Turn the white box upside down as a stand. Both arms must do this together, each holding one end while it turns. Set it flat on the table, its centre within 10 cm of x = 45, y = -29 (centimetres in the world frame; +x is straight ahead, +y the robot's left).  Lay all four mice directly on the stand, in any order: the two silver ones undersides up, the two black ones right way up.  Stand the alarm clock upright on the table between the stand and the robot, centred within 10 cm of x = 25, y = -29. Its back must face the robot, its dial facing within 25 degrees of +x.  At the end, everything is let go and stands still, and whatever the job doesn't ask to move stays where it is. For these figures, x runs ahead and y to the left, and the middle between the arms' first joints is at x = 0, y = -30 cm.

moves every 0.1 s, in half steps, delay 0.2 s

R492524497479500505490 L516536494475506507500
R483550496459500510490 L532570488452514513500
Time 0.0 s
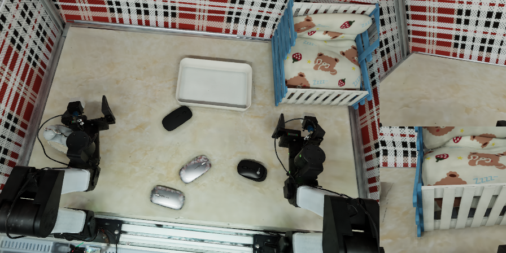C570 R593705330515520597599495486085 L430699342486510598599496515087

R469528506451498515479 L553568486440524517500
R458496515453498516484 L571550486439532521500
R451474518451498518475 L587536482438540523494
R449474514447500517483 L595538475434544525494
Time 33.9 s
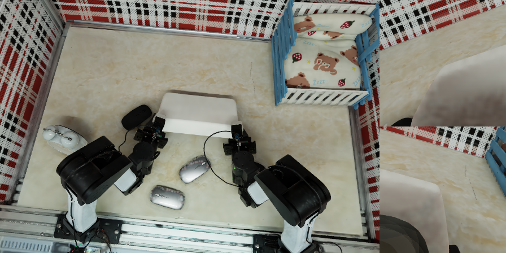C570 R550722326505525597596474502010 L481720334516523596592532477011

R491492446486516513500 L479514442475472480500
R491490450484516513500 L480514445471470482500
R492494451481514514500 L476516447470470484500
R495492455479516512500 L475514451469470486500
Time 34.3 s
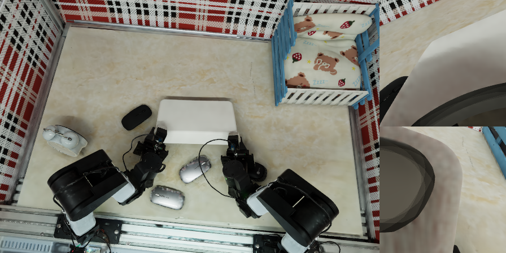C570 R549725315512537592595470499010 L480723324510535593592533478011

R491486460480516515500 L474516453466470489500
R487476467480516515500 L471510454465470495500
R487466469480516515500 L468508451464470499500
R487450474479514512500 L464494451463472504500
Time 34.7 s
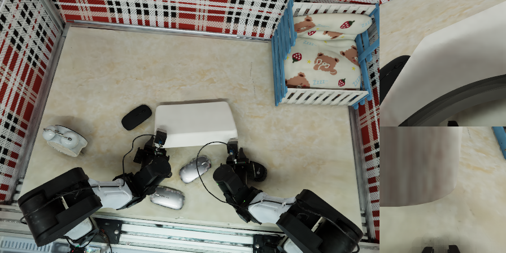C570 R550726306520552583595468498010 L480721317504547588594528481011

R487436477479514512500 L461482454463474508500
R485412483479512512500 L462454459463476508500
R482396488479510512500 L468432466463478508500
R477374499485508519500 L480398476471478497500
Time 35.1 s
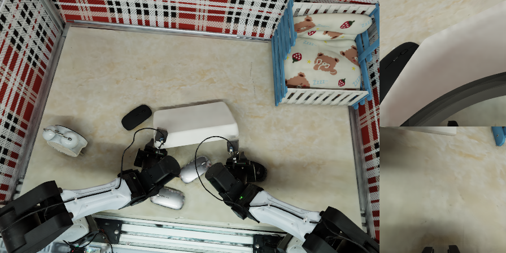C570 R550717303526561575594466495010 L479715313495560580593531482011

R474360506489506524500 L490372490481478485500
R475374512498504528500 L494378498491478477500
R474390513506504531500 L495394504499478473500
R483432510506504526500 L488438499500480476500
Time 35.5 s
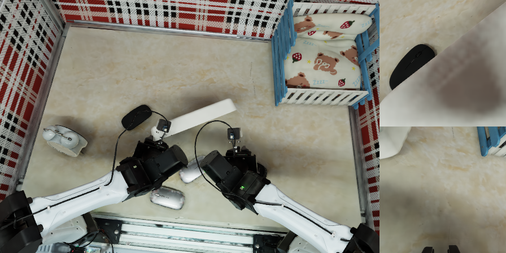C570 R547699304525565571595469494010 L481699313494566575594530481011

R483456510506502523500 L488464496500482478500
R482466512509502523500 L491476496500482478500
R478464514510502524500 L494476498503482478500
R474462516512502525500 L496474502504482476500
